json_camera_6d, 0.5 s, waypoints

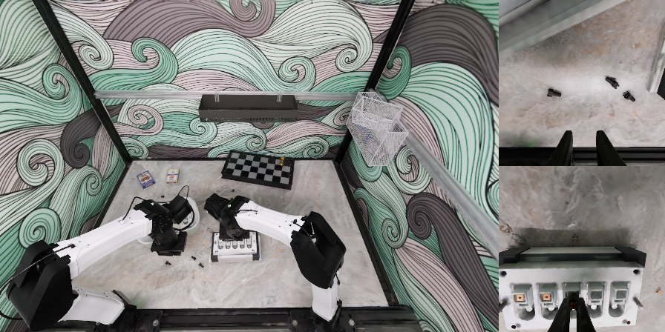R -52 255 811, -2 51 86, 100 -1 3, 7. L -255 299 761, -1 70 71, 100 0 1, 23. Camera 854, 1 -69 -72
{"right": {"position": [-0.052, 0.255, 0.811], "rotation": [-0.030, -0.862, 0.506, 0.999, -0.014, 0.034], "gripper": 0.007}, "left": {"position": [-0.255, 0.299, 0.761], "rotation": [-0.004, -0.713, 0.701, 1.000, 0.002, 0.008], "gripper": 0.023}}

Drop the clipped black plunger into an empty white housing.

{"right": {"position": [-0.054, 0.259, 0.817], "rotation": [-0.028, -0.862, 0.506, 0.999, -0.014, 0.032], "gripper": 0.000}, "left": {"position": [-0.255, 0.300, 0.761], "rotation": [-0.003, -0.714, 0.701, 1.000, 0.002, 0.006], "gripper": 0.023}}
